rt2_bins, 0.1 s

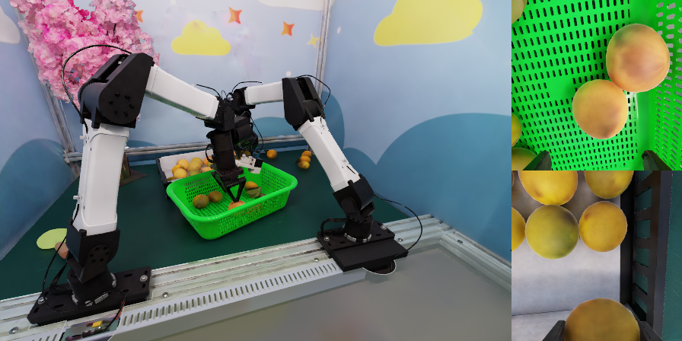R 474 -116 108, 30 -10 -95, 16 -97 15, 48. L 205 -9 86, -1 -11 -99, -97 -23 4, 69. Camera -402 90 432, 88 -26 -40, -28 -96 0

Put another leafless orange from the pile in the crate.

0 128 128 120 128 128 128 139 128 126 120 127 127 128 68
